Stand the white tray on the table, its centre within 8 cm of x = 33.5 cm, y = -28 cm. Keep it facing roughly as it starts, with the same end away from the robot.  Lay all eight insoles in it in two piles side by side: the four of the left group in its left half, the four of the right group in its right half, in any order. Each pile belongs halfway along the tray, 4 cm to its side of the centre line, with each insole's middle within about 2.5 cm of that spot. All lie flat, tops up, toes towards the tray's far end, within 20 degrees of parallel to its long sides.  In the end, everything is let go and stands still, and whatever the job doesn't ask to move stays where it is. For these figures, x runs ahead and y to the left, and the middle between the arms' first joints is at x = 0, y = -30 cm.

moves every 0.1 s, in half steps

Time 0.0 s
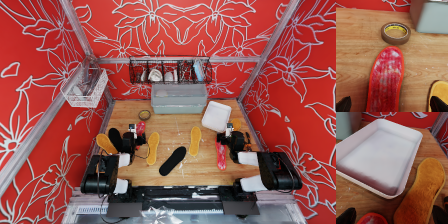C550 R602706376510544589599484497095 L448707372503548588600494500095

R476498491496502501488
R453496483491504504488
R409488467479510509494
R388480457470520515500
R378482447459530517500
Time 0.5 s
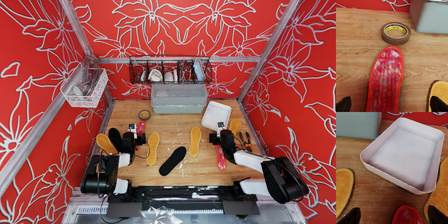C550 R581702373503551586599490503083 L448707372503548588600494500095

R389500432446540516500
R403516421437546512500
R410526413434548508500
R422528413440544505500
R430520415447540501500
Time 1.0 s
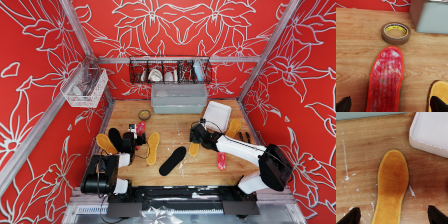C550 R551699363505576564599502490083 L448707372503548588600494500095

R458516429461534498500
R473512442471526496500
R501514457480520494500
R510510471486514493500
R514508481492508493500
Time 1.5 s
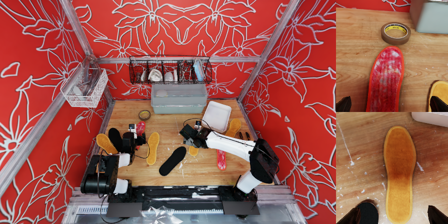C550 R545700356511584552598501478083 L448707372503548588600494500095

R510506488495504495500
R506504490497502495500
R506504490497502495500
R505504493
R503502497
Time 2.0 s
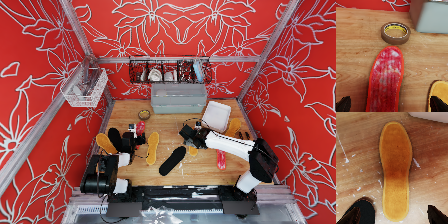C550 R546701355513585550597499477083 L448707372503548588600494500095

hold
hold
hold
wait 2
R508526517
R513552532502504500500
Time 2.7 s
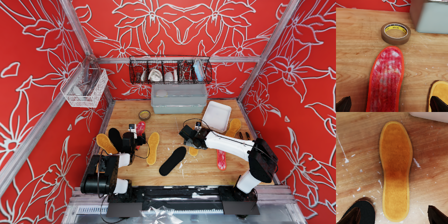C550 R545702355514585550597498476083 L448707372503548588600494500095

R519578541
R526590544500506500500
R516578537
R504564530
R498548519505498505500
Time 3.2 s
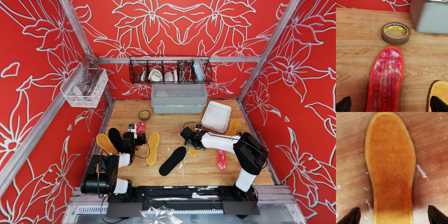C550 R549717361517586549596496473083 L448707372503548588600494500095

R497540513503498505500
R500530508
R503526505
R507524503
R510526500
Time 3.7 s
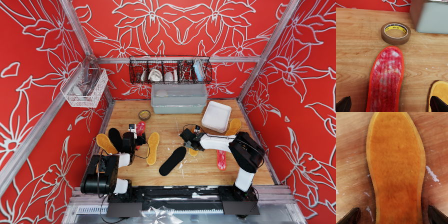C550 R548721362516585551596498473083 L448707372503548588600494500095

R511528496
R515528493
R515526493
R517528492
R516528488496498499493
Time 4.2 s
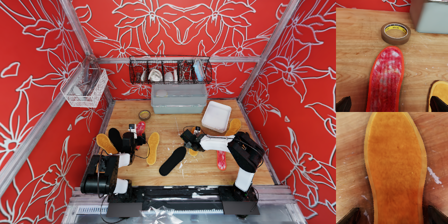C550 R548723362516583553596499473082 L448707372503548588600494500095

R515528486494498499493
R513528485492498500500
R513528483490498500500
R512528481490498500500
R512528481490498500500
R513528483490498500493
R512528481490498500493
